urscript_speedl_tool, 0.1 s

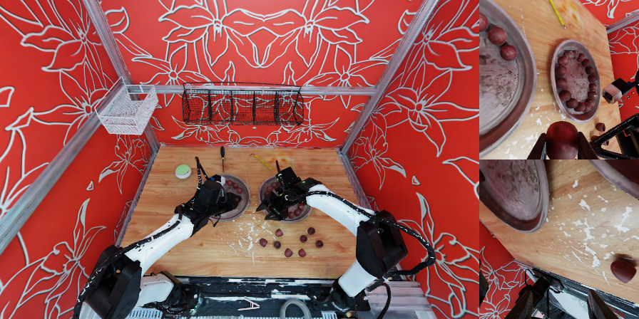R 100 739 362, -65 76 -7, 70 56 -44, 47. L -9 705 405, 61 56 55, 71 -70 -8, 29. Camera 861, 0 75 66, 100 -1 0

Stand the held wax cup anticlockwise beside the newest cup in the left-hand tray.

speedl(in_tool([-0.032, 0.027, 0.008, -0.12, 0.09, -0.46]), a=5) # right
rq_move(133) # right
speedl(in_tool([0.053, -0.089, -0.007, 0.26, -0.22, 0.06]), a=5) # left
rq_move(194) # left
